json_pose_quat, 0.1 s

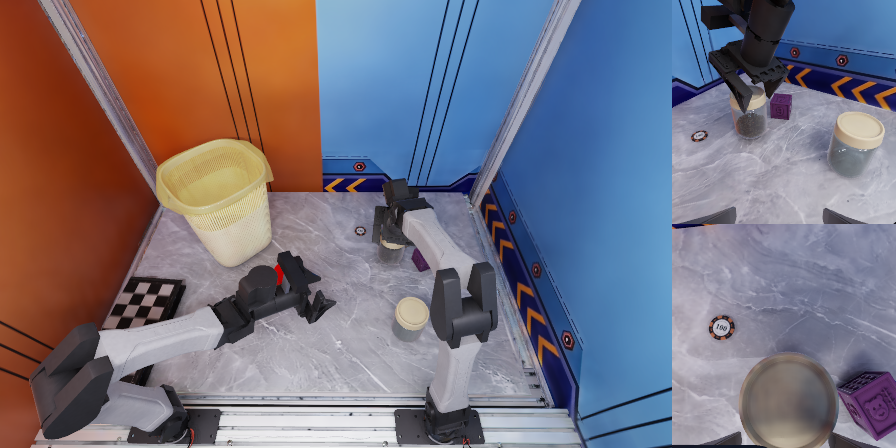R 440 -232 109, 50 -6 -86, -13 -99 0, 74. L 262 -38 155, 49 -83 -27, -86 -50 -1, 74. Camera -126 -67 881, 64 0 -77, 0 -100 0
{"right": {"position": [0.440, -0.232, 0.109], "rotation": [0.017, 0.963, -0.062, 0.260], "gripper": 0.074}, "left": {"position": [0.262, -0.038, 0.155], "rotation": [0.299, 0.689, -0.398, 0.526], "gripper": 0.074}}

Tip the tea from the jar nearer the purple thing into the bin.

{"right": {"position": [0.448, -0.235, 0.110], "rotation": [0.017, 0.962, -0.063, 0.264]}}
